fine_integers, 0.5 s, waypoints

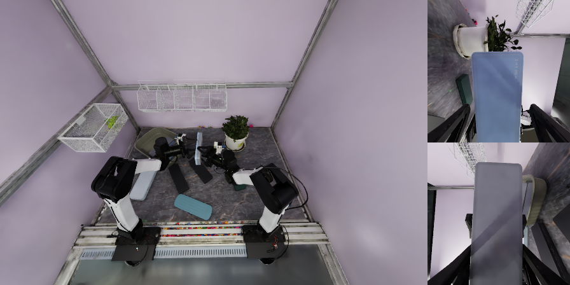R 366 10 197, 50 87 -1, -1 0 -100, 68. L 413 38 198, 28 -96 -1, 2 -1 100, 89. Camera -54 -63 794, 63 -1 -77, -2 -100 0
36567,999,19699,-15352,4214,-3987,6790,41269,3794,19830,15693,2385,2133,8861

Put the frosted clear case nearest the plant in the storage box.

36564,997,19715,-15392,4306,-4030,2664,42455,2838,19360,15761,2809,2354,8940
